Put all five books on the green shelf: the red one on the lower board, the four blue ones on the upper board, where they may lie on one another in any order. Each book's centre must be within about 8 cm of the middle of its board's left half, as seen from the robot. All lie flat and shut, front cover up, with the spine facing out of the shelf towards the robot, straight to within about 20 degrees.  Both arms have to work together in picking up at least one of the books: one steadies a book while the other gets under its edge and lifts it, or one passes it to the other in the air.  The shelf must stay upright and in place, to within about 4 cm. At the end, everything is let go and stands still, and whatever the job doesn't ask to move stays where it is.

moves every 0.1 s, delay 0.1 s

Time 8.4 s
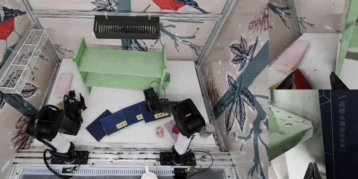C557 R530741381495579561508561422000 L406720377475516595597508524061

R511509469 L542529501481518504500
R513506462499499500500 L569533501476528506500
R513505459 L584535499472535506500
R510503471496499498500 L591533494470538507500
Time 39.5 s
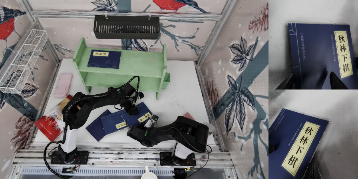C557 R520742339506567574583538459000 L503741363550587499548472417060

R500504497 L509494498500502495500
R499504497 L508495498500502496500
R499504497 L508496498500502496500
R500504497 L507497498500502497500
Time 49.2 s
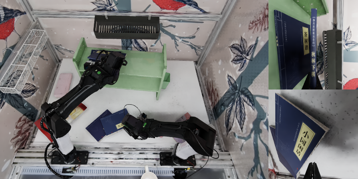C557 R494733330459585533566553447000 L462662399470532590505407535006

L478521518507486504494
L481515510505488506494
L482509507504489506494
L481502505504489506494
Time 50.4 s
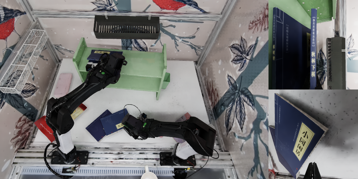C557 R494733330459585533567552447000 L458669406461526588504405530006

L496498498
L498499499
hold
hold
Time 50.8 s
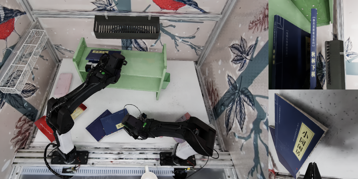C557 R494733330459585533567552447000 L457668405458525587504404529006

hold
L501501500500501500540
L501501500499501500540
L502504499497502500540
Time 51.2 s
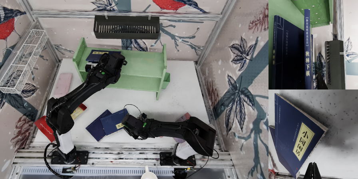C557 R494733330459585533567552447000 L457668405457525587504404529031

L503507499494504500515
L504511500488507499509
L505513501482511498500
L505511503479513496500
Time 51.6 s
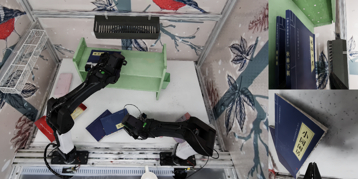C557 R494733330459585533567552447000 L456670405458527587506406533059

L506512502477514495500
L506512498479513495500
L506513494481512494500
L505514479483511495500
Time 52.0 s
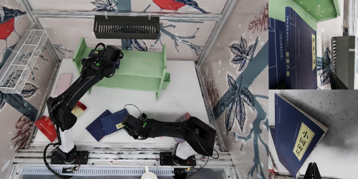C557 R494733330459585533567552447000 L456667407469544584505412547060

L504512467484511495500
L507511454483518500500
L509504443483526503500
L514509434481541512500
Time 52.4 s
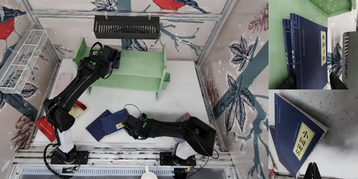C557 R494733330459585533567552447000 L455671400478556580510420559060

L522516432481554519500
L526528435483562523500
L528534441486565524500
L531540449490566524500
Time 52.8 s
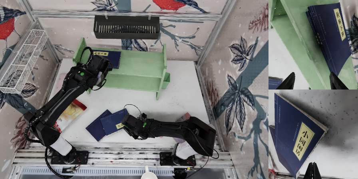C557 R494733330459585533567552447000 L455675381501569573550437559060

L534542456493567523500
L535543461496569521500
L535543464498569519500
L534545467501570516500
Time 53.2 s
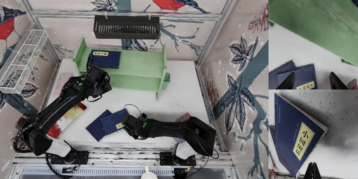C557 R494733330459585533567552447000 L459691369522580555589461522060

L534545470503571512500
L533548475505571507500
L533550481505569502500
L529553486505563498500
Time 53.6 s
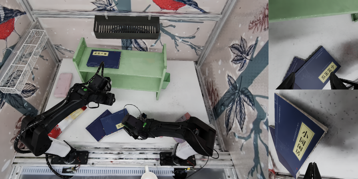C557 R494733330459585533567552447000 L465705362535587536592474470060

L527554487504557494500
L523546488503548491500
L520539489503542488500
L516529491501530489500
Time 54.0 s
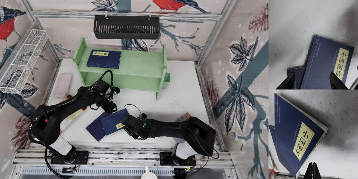C557 R494733330459585533567552447000 L469727360547588510562475425060

L511522490499520491500
L510510491499512492500
L509503492499508493500
L508499492498505494500
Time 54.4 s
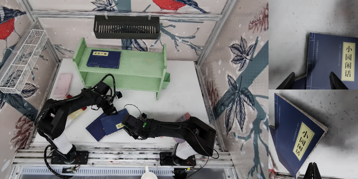C557 R494733330459585533567552447000 L471735359551586501547474416060

L507499492497504494500
L507500491497503495500
L507500491497503495500
L506500492497503496500
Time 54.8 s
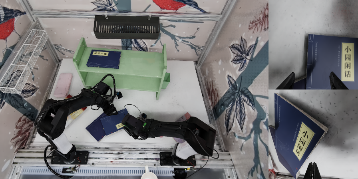C557 R494733330459585533567552447000 L471734359553585501545473415060

L504500494497502497500
L503500496
L502500498
hold
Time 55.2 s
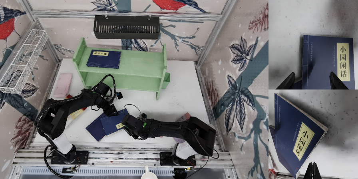C557 R494733330459585533567552447000 L473734358555583498542470414060

hold
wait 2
R498506502501500502500 L502506502501500500500
R496512504501500503500 L504512504502501499500
R498520504 L505518504
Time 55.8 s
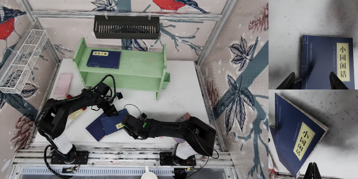C557 R493733330458585533566553447000 L473735358556583497542469415060

R502527503 L505520503
R504525503 L505517501
R502520503500499500500 L505513501502501500500
R500514503 L504510500
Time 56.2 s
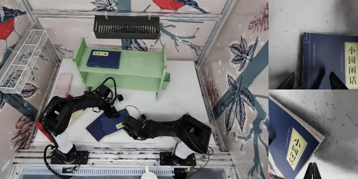C557 R493740331459585533566553447000 L473742358555583497541469414060

R501513503500499499500 L503508499
R503511501 L501506499
R504508500 L500503500
R504505499 L500502501
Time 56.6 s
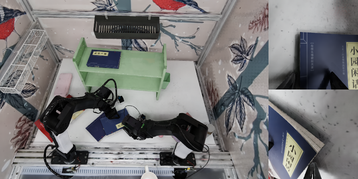C557 R493743332459585533566553447000 L474744357556583496540469414060

R503505499
R504505499
R504505499
R504505499
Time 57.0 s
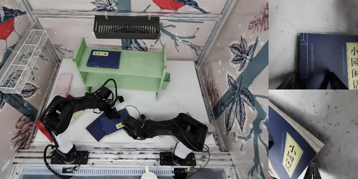C557 R493743332458585533566553447000 L474744357556583497540470414060

R503504499
R502503498 L499502500
R503503498 L498502500
R503503498 L498501499
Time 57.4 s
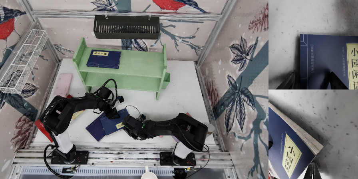C557 R493743332458584533566554448000 L475744357556583498540470413060

R503503498 L498501499
R503503498 L498501499
R503503498 L498501499
R503503498 L498501499
R503503498 L498501499
R503503498 L498501499
R505504499499501498500 L501500495499499501500
R507506500500501497500 L504499490
R507506500499501497500 L505499488
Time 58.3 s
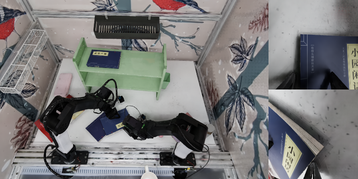C557 R493743332458584534566554448000 L475744357556583498541471413060

R507507500499501496500 L506499486
R507506500499501496500 L503500485497501500500
R507506500499501496500 L501501483495502501500
R507506500499501497500 L499498484494502501500
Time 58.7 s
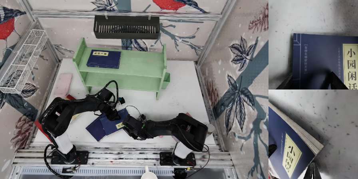C557 R493743332457584534566554448000 L476744355555584499542472414060

R506506500499501497500 L498495485494503501500
R506506500499501497500 L498492487494503501500
R506506500499501497500 L499489489495504500500
R506506500499501497500 L501485493496503499500
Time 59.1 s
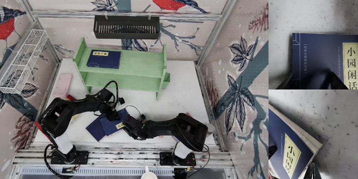C557 R493743332457584534566554448000 L475744354553585499544472415060

R506506500499501497500 L502482497498503497500
R506506500499501497500 L504482498498503496500
R506506500499501497500 L506482499499504495500
R506506500499501497500 L508482500500504494500
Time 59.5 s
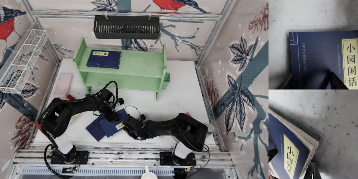C557 R493743332457584534566554448000 L473744353550587497546471416060

R506506500499501497500 L509482501501504494500
R506506500499501497500 L509482502501504494500
R506506500499501497500 L509482502501504494500
R506506500499501497500 L509484501501503494500
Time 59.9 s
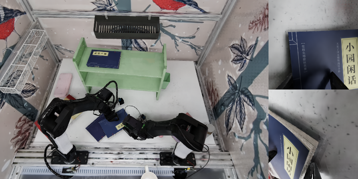C557 R493743332457584534566554448000 L473743353549587496545470416060

R506506500499501497500 L509487501501503493500
R506506500499501497500 L508491500501502495500
R506506500499501497500 L506495499500502496500
R506506500499501497500 L505497499500501497500
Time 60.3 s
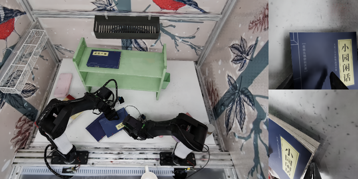C557 R493743332457584534566554448000 L473740353552585496543470415060

R506506500499501497500 L505499499
R506506500499501497500 L504499498
R506506500499501497500 L503500498
R506506500499501497500 L502500497
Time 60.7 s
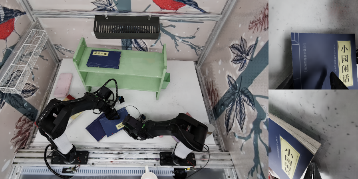C557 R493743332457584534566554448000 L474739354553585496542470414060

R506506500499501497500 L501501496
R506506500499501497500 L500501496
R506506500499501497500 L500502496
R506506500499501497500 L500502496
R506506500499501497500 L500502496
R506506500499501497500 L500502496
R507507500499501496500 L500500491496501499500
R508507499499501496500 L501498485494502498500
R509508499499501496500 L502494483493502498500
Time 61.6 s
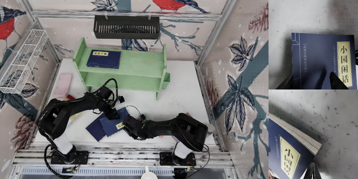C557 R493743332457584534566554448000 L475739354554584497542470414060

R509508499499501496500 L502490482492501498500
R509508499499501496500 L502486479490501498500
R509508499499501496500 L502482477489502499500
R509508499499501496500 L504479476488502498500
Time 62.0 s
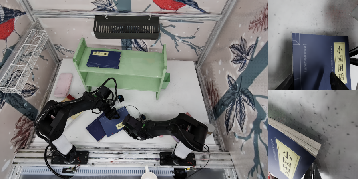C557 R493743332457584534566554448000 L475735353556583497541469415060

R509508499499501496500 L505479476487502498500
R509508499499501496500 L504482476486502498500
R509508499499501496500 L501485481487500500500
R509508499499501496500 L496485495491497501500
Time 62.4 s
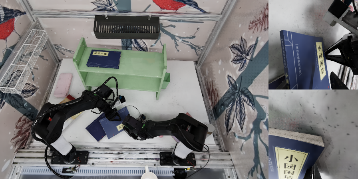C557 R493743332457584534566554448000 L478729346560579486535458417061

R509508499499501496500 L495484504494495502500
R509508499499501496500 L495486507497495502500
R509508499499501496500 L495488509499495502500
R509508499499501496500 L496493510501495502500
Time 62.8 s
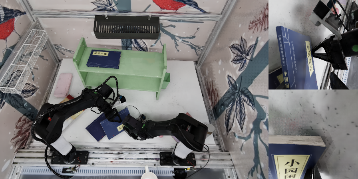C557 R493743332457584534566554448000 L480724341563574475533446423061

R509508499499501496500 L497496512503495502500
R508507499499501496500 L500498515507494502500
R507507498499501497500 L503499517509494501500
R506505497499500497500 L502504515509494503500
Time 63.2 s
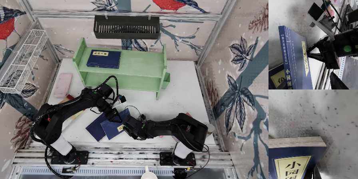C557 R493743332457584534566554448000 L481722339564571472532442425061

R505504497 L499510514508494505500
R505504496499500498500 L496513512507494506500
R505503496 L494514512507494507500
R505503496 L492512515508494506500
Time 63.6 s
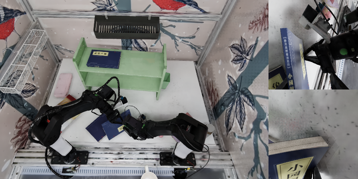C557 R493743332457584534566554448000 L483722337566570473531442425061

R505503496 L492509519509494506500
R505503496 L491509521509494506500
R505503497 L491508521509494507500
R505503497 L491508521509494507500
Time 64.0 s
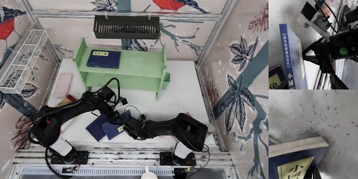C557 R493743332457584534566554448000 L483722336566570473531442425061

R505503497 L492508521509494507500
R505503496 L492508519508495506500
R505503496 L493507516507496505500
R505503496 L494505512505497504500
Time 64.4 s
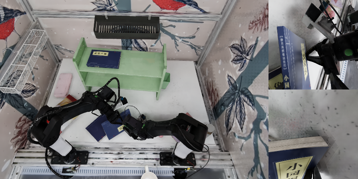C557 R493743332457584534566554448000 L483723337565572476533445424061

R505503497 L495504509503498503500
R505503497 L497503504501499502500
R505503497 L499502502
R505503497 L500501500
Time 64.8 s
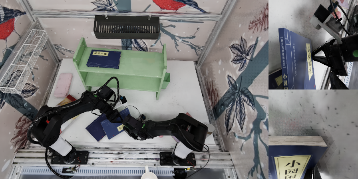C557 R493743332457584534566554448000 L482724340563575481537449422061

R505503498
R505503498
R505503498 L500500499500500500460
R505503498 L500500499500500500460
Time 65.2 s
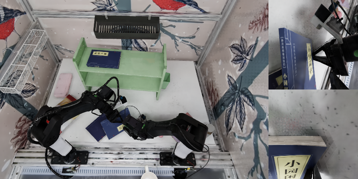C557 R493743332457584534566554448000 L481724341563575481537449422051

R505503498 L500500499500500500460
R504503498 L500500499500500500479
R504503499 L501500498499501500491
R501503500 L504498493498503498494
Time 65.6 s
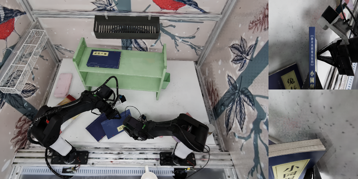C557 R494743332458584533566554448000 L480724343562577484541452422007

R502503500 L503499494498503498494
R501503500 L502499495498502499494
R502503500 L502499495
R502503500 L502499495497501499494
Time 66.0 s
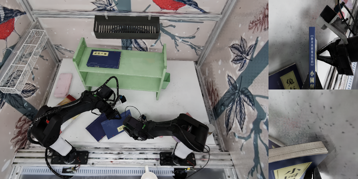C557 R494743332458584533566554448000 L481724342562577484539452422007

R503503499 L501498494497501500494
R505503498499501498500 L500496493496501500494
R508498492499502497500 L498488494497500502494
R511493486499502497500 L497480496497499503494
R508482486501501499500 L487473509506493509494
R500470489502499503500 L477470525516487515494
